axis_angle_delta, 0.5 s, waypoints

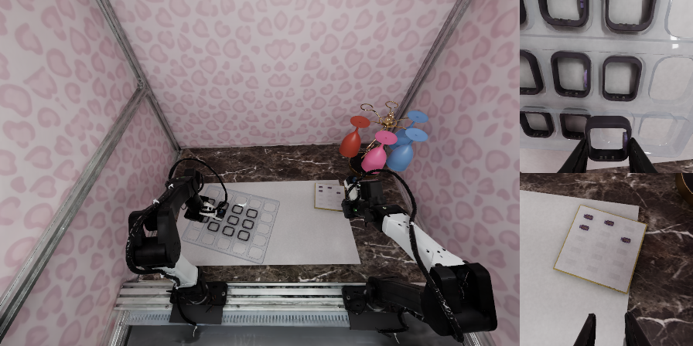R 315 -255 108, 57 12 -81, 21 -98 0, 27. L 277 336 65, 2 1 -100, -98 21 -2, 37. Camera -117 36 887, 60 6 -79, 4 -100 -5

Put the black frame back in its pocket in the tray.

right position: 0.0 0.0 0.0; gripper: 3.0
left position: 0.4 2.8 -0.5; rotation: -0.02 -0.60 -0.80 3.6; gripper: 0.0
